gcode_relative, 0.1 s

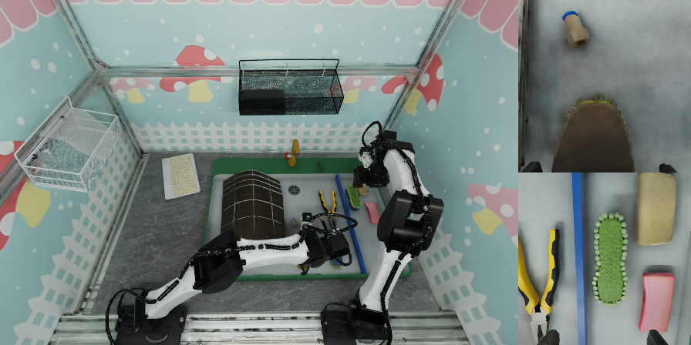R 432 -391 150, 22 2 -97, 5 -100 -1, 57. L 232 -169 53, 54 -4 -84, -2 -100 4, 72. Camera -126 -7 878, 64 0 -77, 2 -100 2

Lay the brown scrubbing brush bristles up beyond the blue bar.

T1 G91 G1 X0.0 Y0.0 Z0.0 A0.0 B0.0 C-0.2 S57.1
T2 G91 G1 X0.0 Y0.0 Z0.0 A-0.2 B0.1 C0.0 S71.9
